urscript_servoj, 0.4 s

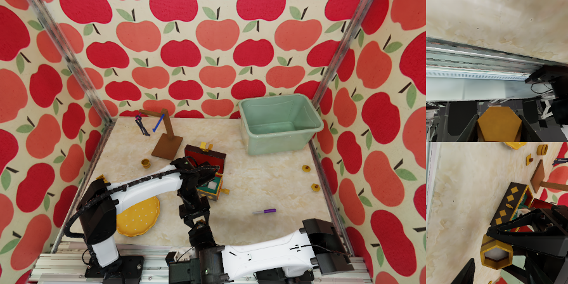R joints 97 86 63 -59 47 -19, 87 -14 167, 71 18 -68, 62 29 73, 57. L joints -53 107 85 -76 37 -68, 112 -10 140, -55 -27 -79, 34 -94 9, 42. Camera -87 -64 885, 61 2 -79, 1 -100 -1
servoj([1.6964, 1.4945, 1.1015, -1.0311, 0.8214, -0.3267]) # right
rq_move(100) # right
servoj([-0.9204, 1.8669, 1.4872, -1.3277, 0.6402, -1.1933]) # left
rq_move(140) # left

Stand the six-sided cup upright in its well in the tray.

servoj([1.6612, 1.4990, 1.0556, -0.9340, 0.8149, -0.3906]) # right
rq_move(99) # right
rq_move(255) # left
